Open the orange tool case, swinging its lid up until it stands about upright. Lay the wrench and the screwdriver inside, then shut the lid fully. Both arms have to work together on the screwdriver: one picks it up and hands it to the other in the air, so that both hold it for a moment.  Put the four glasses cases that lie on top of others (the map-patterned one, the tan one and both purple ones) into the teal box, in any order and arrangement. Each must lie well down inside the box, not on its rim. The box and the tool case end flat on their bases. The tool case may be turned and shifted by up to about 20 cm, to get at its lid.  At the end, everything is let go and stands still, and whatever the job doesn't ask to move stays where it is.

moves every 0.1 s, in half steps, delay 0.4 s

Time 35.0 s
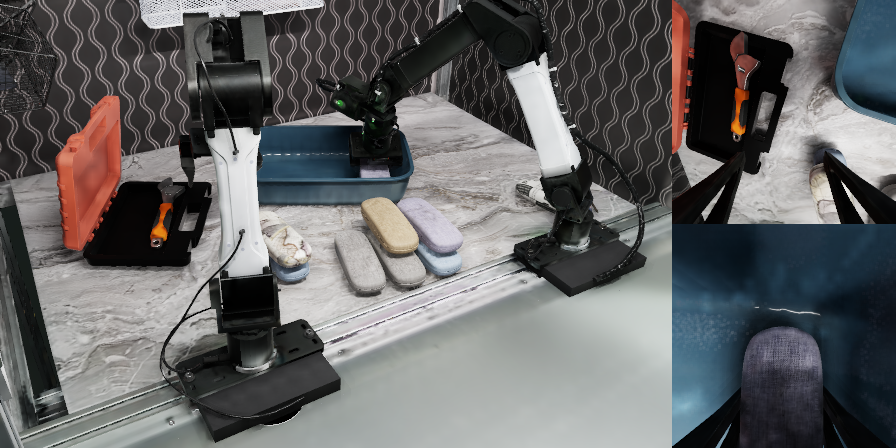C533 R519663554498590543600499507065 L448638498480595524594512531088

R504482492 L542508447509472498500
R504474492 L547512437507470496500
R502452490 L552512438507474499500
R503432487 L547516437506472501500
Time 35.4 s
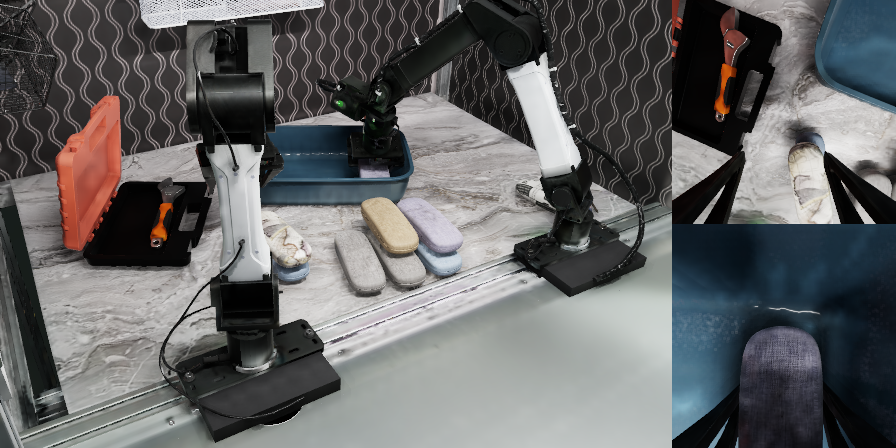C533 R519663554498590542600500506069 L457637491482595527592506539088

R502412490 L546524433504474502500
R495416497 L523522447501476504500
R492398496507500505500 L497516466501478507500
R491386492507500505500 L480510483499482508500
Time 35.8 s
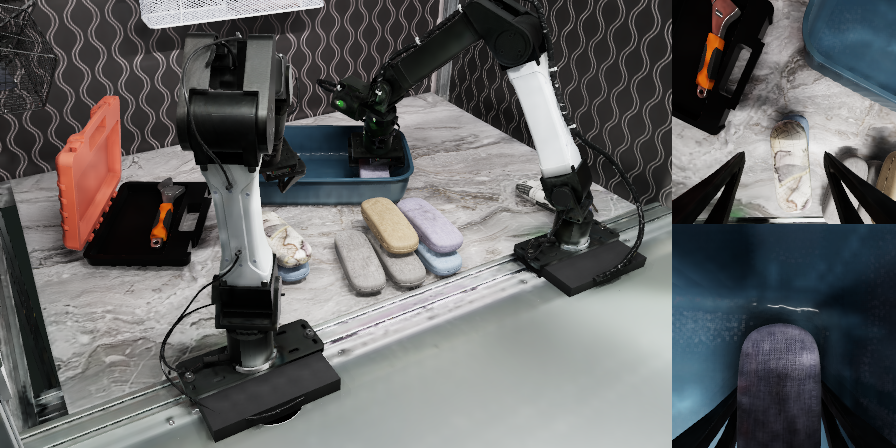C533 R520663553498591541600499506069 L468637484485594531589499545088

R491388492508500504500 L474510485498486510500
R501388492508500506500 L476510486496490511500
R515398490508500504500 L477512485496490511500
R546416490508502504472 L478510487496492511500
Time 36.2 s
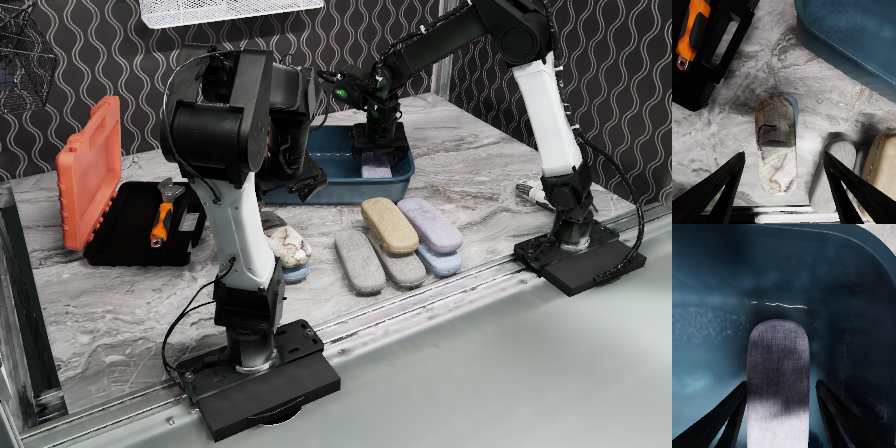C533 R521656551501593538600497506069 L476639478487594532587495550088

R566430492508502504472 L484506490496496508500
R560446494508502504485 L491502495
R566458497508502504500 L496500498
R571468501508500504500
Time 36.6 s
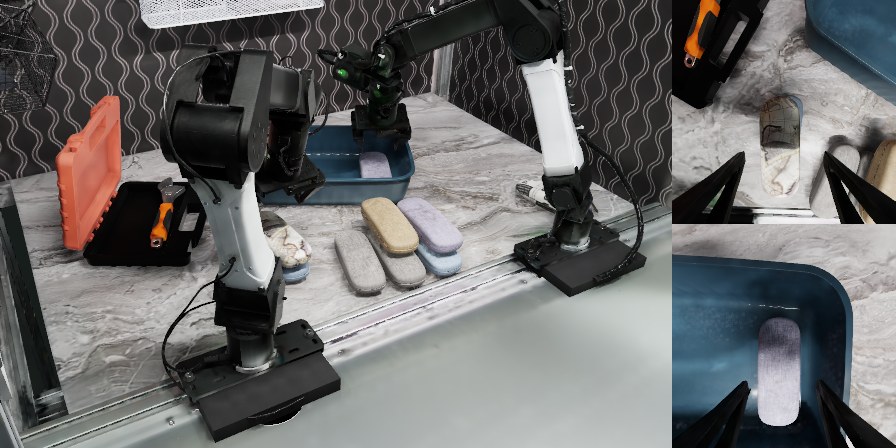C533 R523644549500593538600497506057 L474640477482593531584498554088

R584470498508500504500
R556464505509498505500
R550462507512498508500
R556466505511498507500
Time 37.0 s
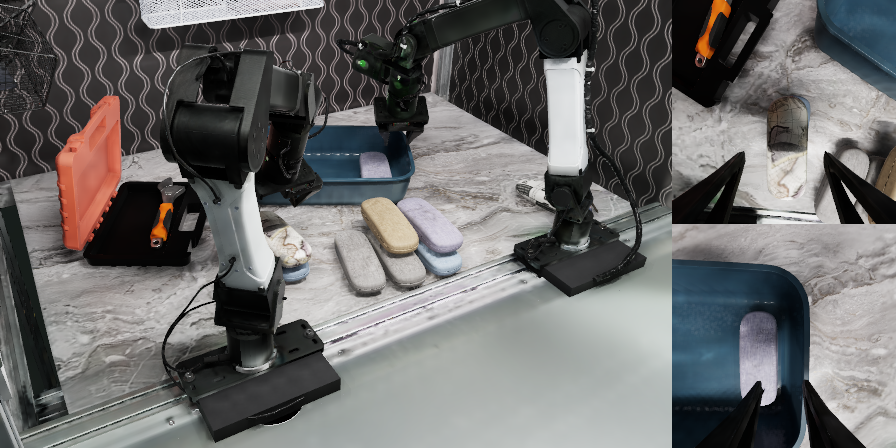C533 R533641546501593538600497505042 L472640476480593530584500554088

R577472498509498505500
R558468507509498505500
R555468506512496505500
R558472504511496504500
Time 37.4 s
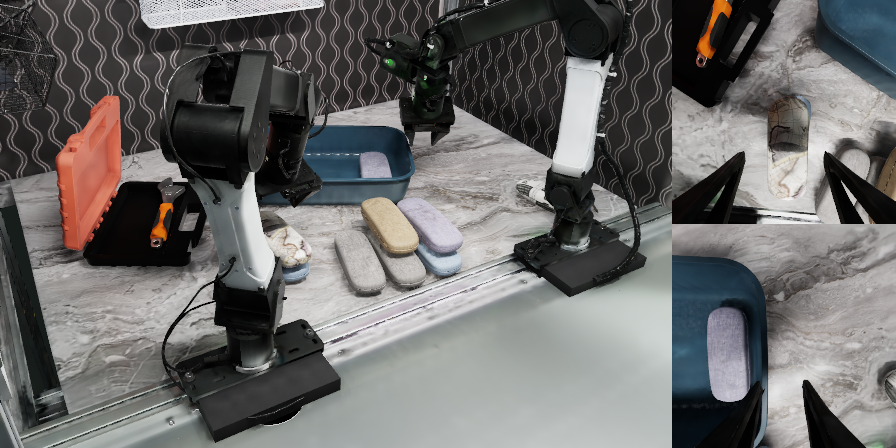C533 R546641544502593538600497503042 L472640476480593530584501555088

R577476498510496502500
R558472504511498504500
R556476505511496504500
R561482501510494502500
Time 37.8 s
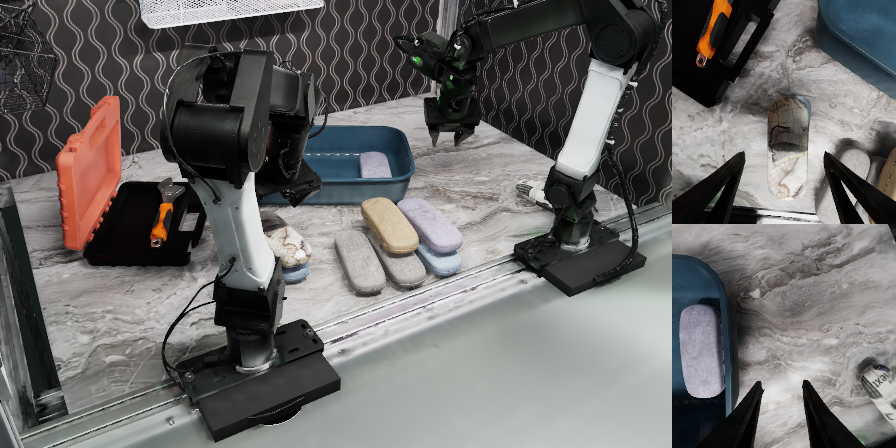C533 R556640543501592538600498502042 L472640476480593530584501555088

R571486498508494501500
R578484500510496502500
R575488500508494501500
R578494497508492501500
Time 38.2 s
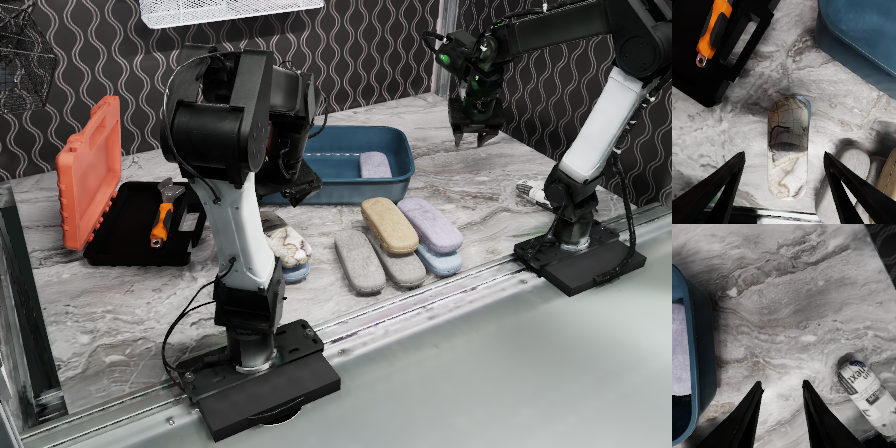C533 R568640542501592539600499500042 L472640476480593530584501555088

R552490500508490501500
R551492502510488499500
R555492504510488499500
R572498499510490499500
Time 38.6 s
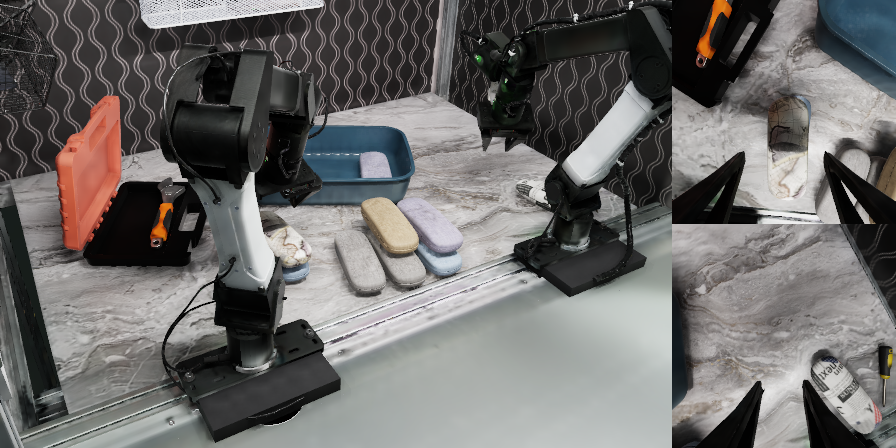C533 R584642539502592539600500496042 L472640476480593530584501554088

R555492504512490498500
R550492507512486498500
R553494508512486498500
R569498508512490498500
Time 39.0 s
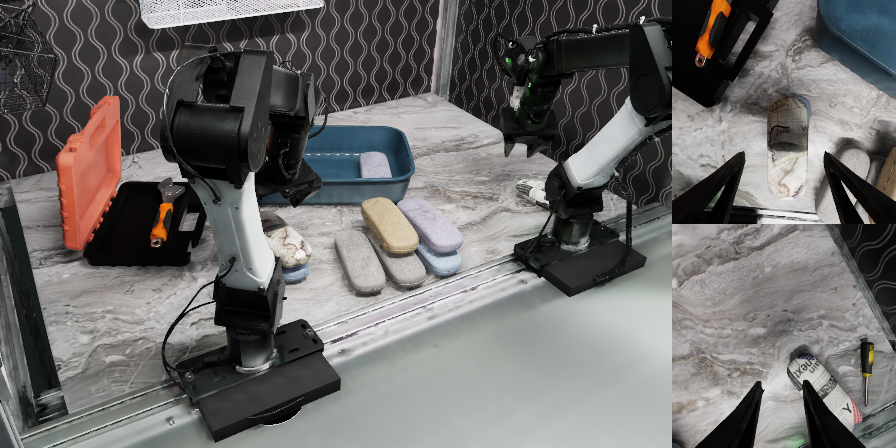C533 R595644537502593538600500495042 L472640476480593530584500554088

R573500507513488497500
R570502509515484496500
R566504510515482496500
R546500514513480494500
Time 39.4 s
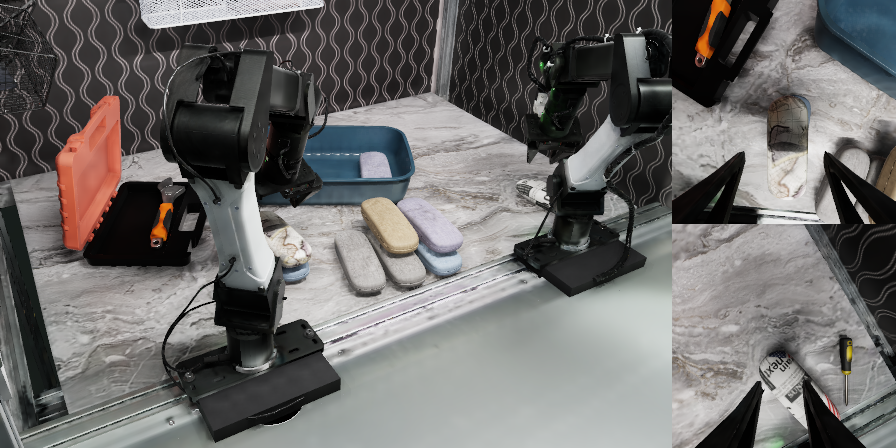C533 R607647535502593537600501492042 L472640476480593530584500554088

R537500516513480494500
R534498519513482494500
R535500517513486494500
R533498517512488493500
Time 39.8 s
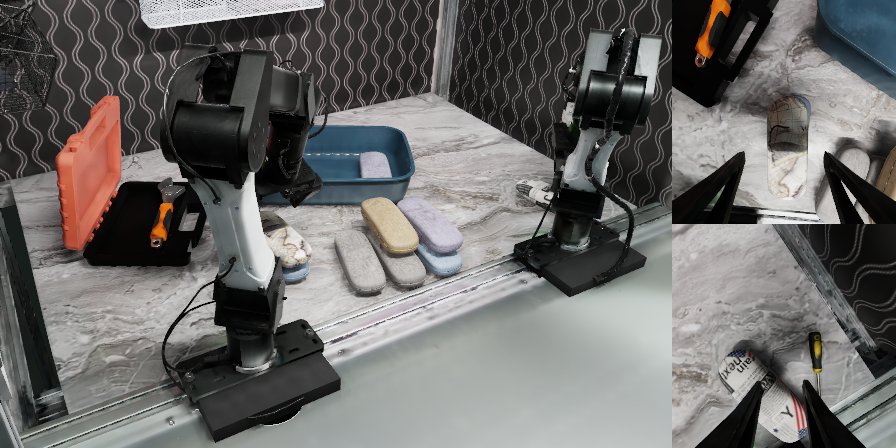C533 R617650533502593537599502490042 L472640476480593530584500554088

R525494518512488493500
R523490518512490493500
R523490515510492494500
R523492515510492494500
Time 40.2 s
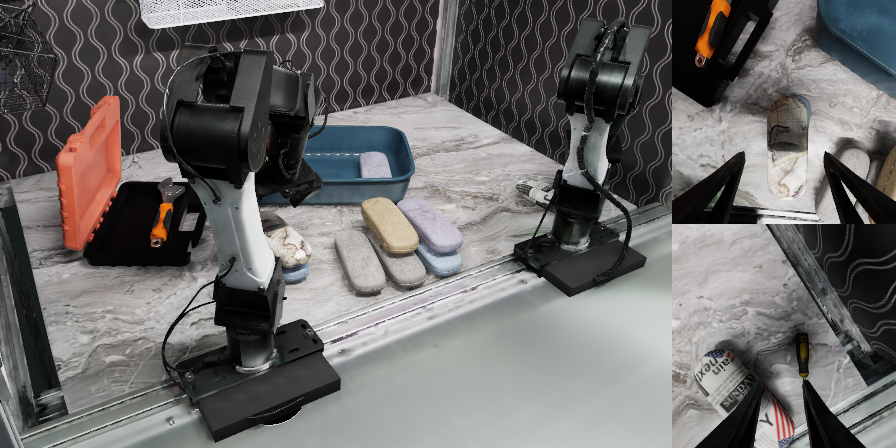C533 R623653533500592538600503494042 L472640476480593530584500554088

R522494513509492495500
R520492515509492495500
R514490514509494495500
R510486515509494495500
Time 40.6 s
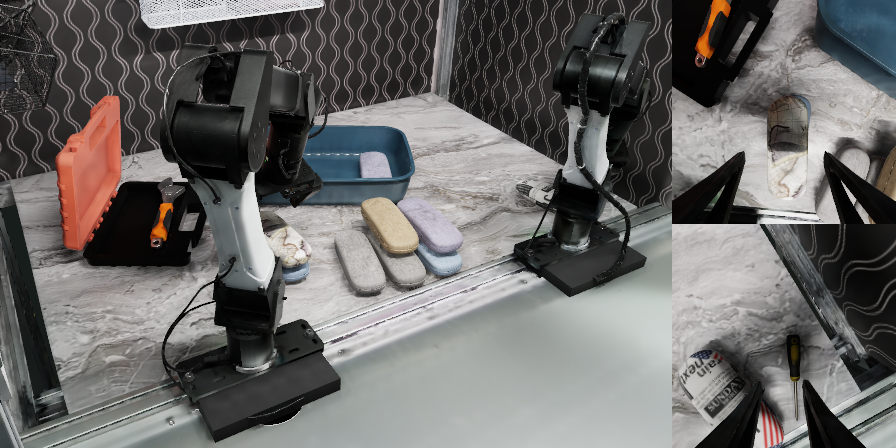C533 R626654533500592539600502495042 L472640476480593530584500554088

R507484515509494495500
R506484513509496495500
R507486512508496494500
R507486512508496494500
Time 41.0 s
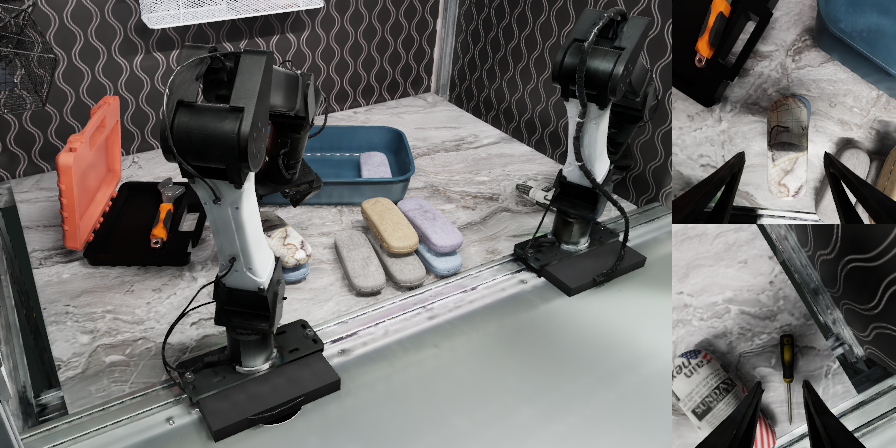C533 R627655533499592539600503496042 L472640476480593530584500554088

R507486512506496495500
R505486509507498496500
R505488509
R505490506
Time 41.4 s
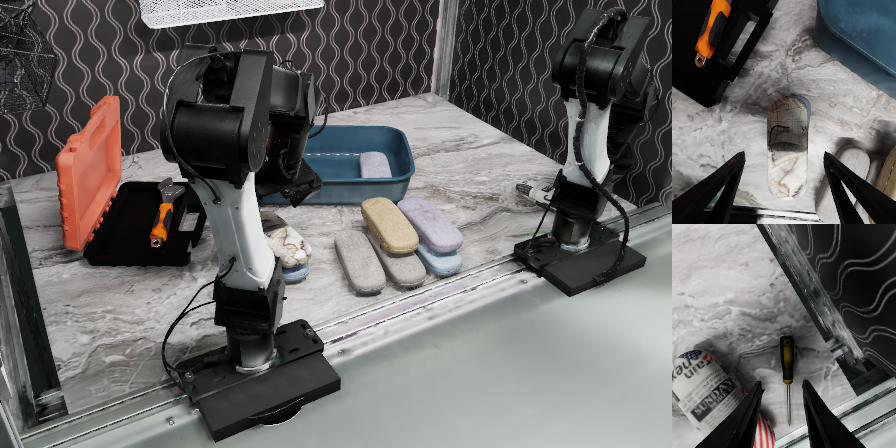C533 R628655533499591540600502497042 L472640476480593530584500554088

R504494505
R503498503
hold
hold
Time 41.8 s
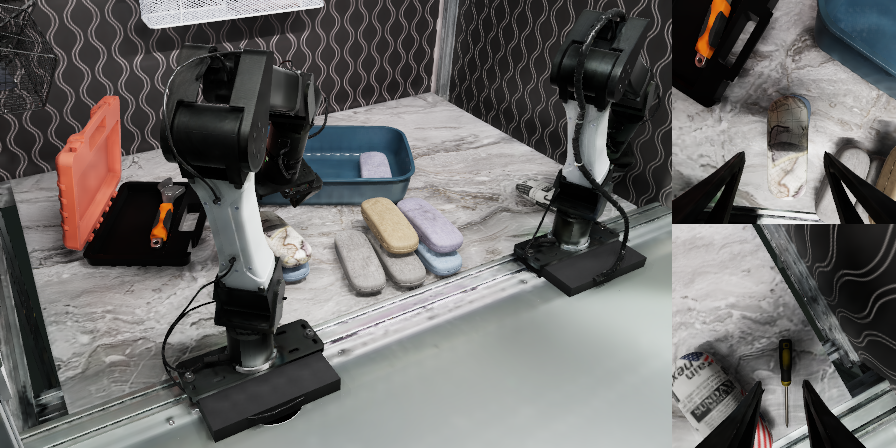C533 R628654534500590543600500498042 L472640476480593530584500554088

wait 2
R502518499 L510522494
R503538497500498500500 L521544491500498500500
R501552494 L518564490
R497560490496496501500 L512568498
R496550493 L502556509507494499500
R499540496 L502544514510496499500
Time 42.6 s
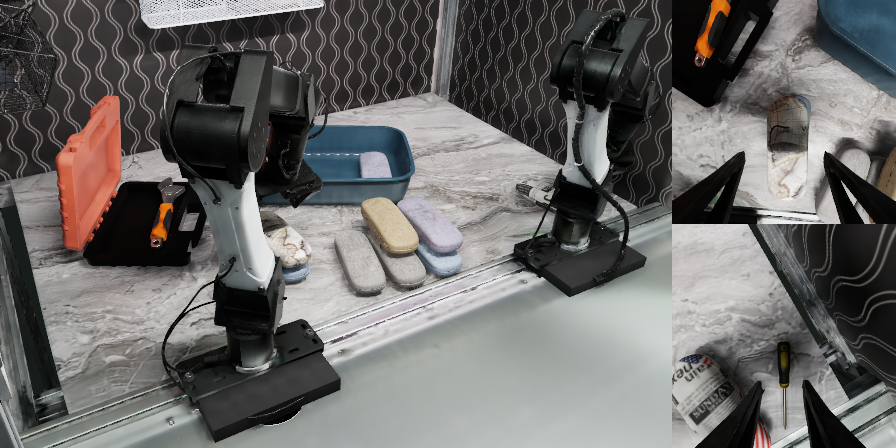C533 R629654535501589545600499498042 L473642475480594529584501554088

R499528496 L503524516510496499500
R498520494 L503512516508498501500
R495514494498498501490 L503502513508498501490
R492516491497500503490 L501502507506498501490
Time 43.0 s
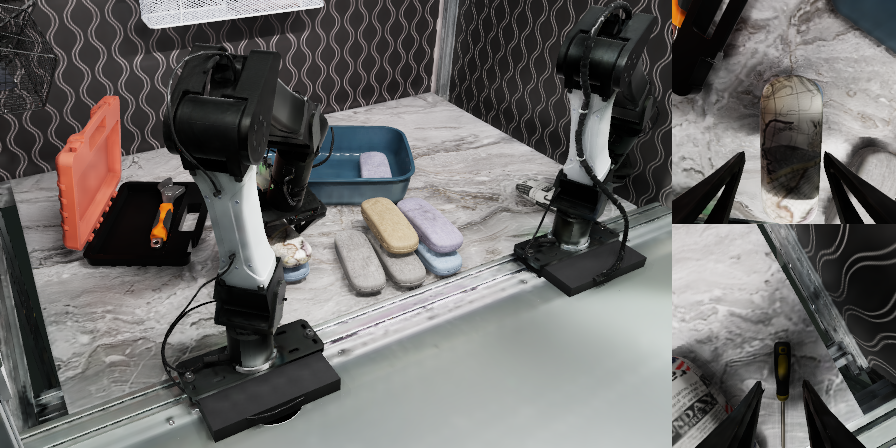C533 R629661535500590543600500500042 L474653473480594527584502554088

R490516488495500504495 L500504503504498502494
R488516486
R490514488
R492510491
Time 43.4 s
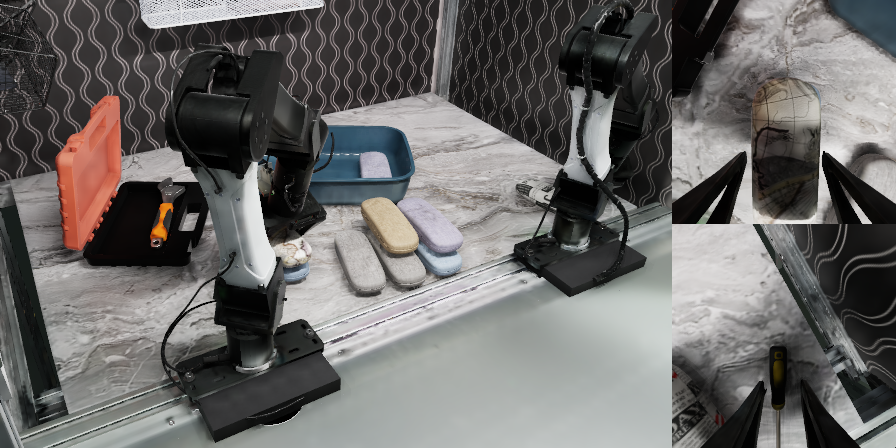C533 R630662536501589545600499500033 L475654475481594530584500554079

R496506495498500501493 L498500501501498502493
R497502497500500500494 L498500501498498501493
hold
hold
